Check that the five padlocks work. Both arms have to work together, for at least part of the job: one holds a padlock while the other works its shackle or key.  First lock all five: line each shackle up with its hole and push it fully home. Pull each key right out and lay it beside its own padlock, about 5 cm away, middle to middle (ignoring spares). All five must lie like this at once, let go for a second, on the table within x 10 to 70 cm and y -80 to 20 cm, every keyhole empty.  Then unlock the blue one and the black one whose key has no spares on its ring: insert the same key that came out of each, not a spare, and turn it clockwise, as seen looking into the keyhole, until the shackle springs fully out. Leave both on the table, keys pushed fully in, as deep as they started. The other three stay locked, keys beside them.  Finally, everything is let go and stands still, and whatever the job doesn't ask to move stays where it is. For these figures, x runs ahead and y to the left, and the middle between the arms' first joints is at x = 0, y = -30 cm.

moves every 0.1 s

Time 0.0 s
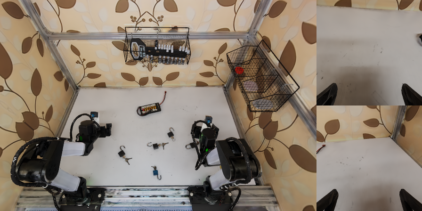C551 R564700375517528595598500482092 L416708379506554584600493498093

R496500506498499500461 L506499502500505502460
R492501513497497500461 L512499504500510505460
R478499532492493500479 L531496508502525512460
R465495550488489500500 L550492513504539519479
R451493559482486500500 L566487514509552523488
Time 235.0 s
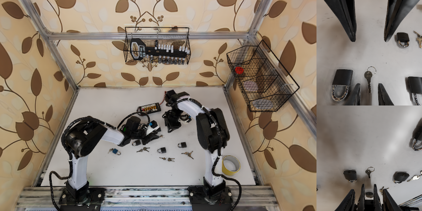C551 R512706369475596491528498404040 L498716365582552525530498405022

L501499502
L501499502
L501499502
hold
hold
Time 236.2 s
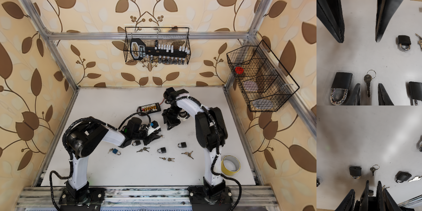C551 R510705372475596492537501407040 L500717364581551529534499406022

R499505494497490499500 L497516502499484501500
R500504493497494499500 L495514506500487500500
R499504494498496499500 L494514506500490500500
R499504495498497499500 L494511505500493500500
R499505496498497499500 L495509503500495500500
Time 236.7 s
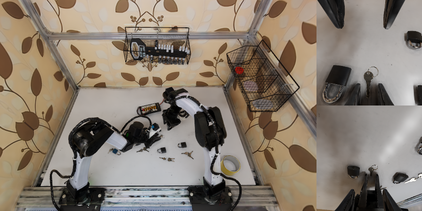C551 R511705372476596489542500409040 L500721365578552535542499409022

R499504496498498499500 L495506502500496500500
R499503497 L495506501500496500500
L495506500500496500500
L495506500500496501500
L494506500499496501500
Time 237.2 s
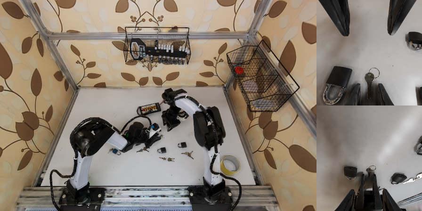C551 R510706371477596487543498410040 L500721365578551537543499410022

L494506500499496501500
L495506499499497501500
L496506499
L497505498
L497506498
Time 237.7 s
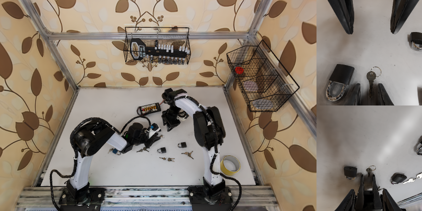C551 R510706371477596487543498410040 L500722366577550539545500411022

L498505498
L498505498
L498505498
L498505498
L498505498
L498505498
L498505498
L498505498
L498505498
L498505498
L498504498
L499504499
L499504499
L499503499
L499503499
L499503499498500501478
L499503499498500501478
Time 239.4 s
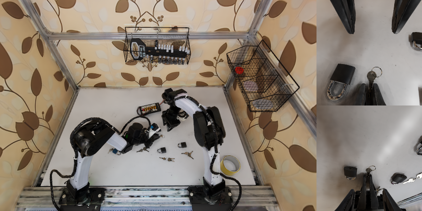C551 R510706371477596487543498410040 L500722366577550540546500411006

L500503498498500501493
L500503498
L500503498
L500503498
L497501497
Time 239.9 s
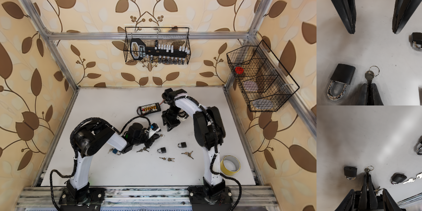C551 R510706371477596487543498410040 L500722366577550540546500411003

L494499495
L490493493
L485488491
R495502498 L486480491
R490504496 L489472495
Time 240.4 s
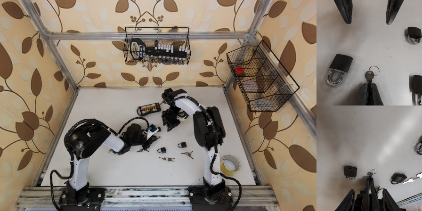C551 R510706370477596487544498410040 L496721362575555537546497411003

R484507493 L495463500503501498498
R482509492 L500454504505502496498
R485511492 L504452508507502494498
R490511493 L508450512510502492498
R496510496 L511452515512502490498
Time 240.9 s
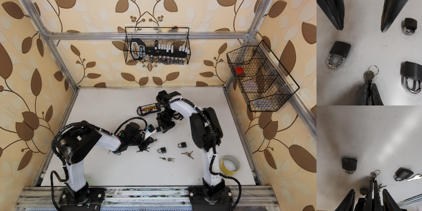C551 R503707368477596488545500411040 L491720358570564532547493412003

R499508497 L514452517513502489498
R501508497 L516451519514502488498
R502508497 L516451519515502487498
R502508496 L516451519515502487498
R502508496 L516451519515502487498
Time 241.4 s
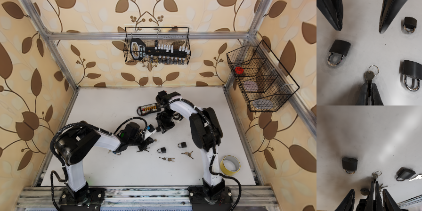C551 R503708368476596488544500410040 L491719358570564532547493412003

R502507497 L516453518514502488498
R501504499 L514461516513502489498
R500503500 L511474511510501492498
R500502500 L506487506506501495498
R501502499 L504493504504500497498
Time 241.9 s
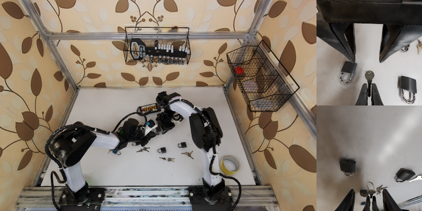C551 R503708368477596488543499410040 L495709362576554537545498411003

R501502499 L502496503502500498498
R501502499 L501498502
hold
L500502500
L499503500
L499503500
L499503500
L500502500
L500502499
L500503499
L500502500
R498502499 L499502500
R496502498 L500502500
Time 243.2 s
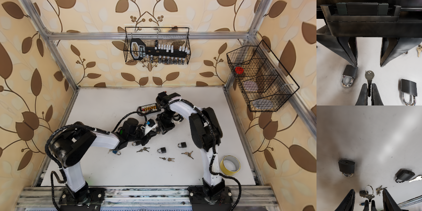C551 R503709367477596487543499410040 L495708363577552538545499411003

R492503496500501500500 L500502499
R489503494500503500500 L500502500
R488504494501504500500 L499502500
R488503495501504500500 L499502500
R491500498502504501500 L500502500
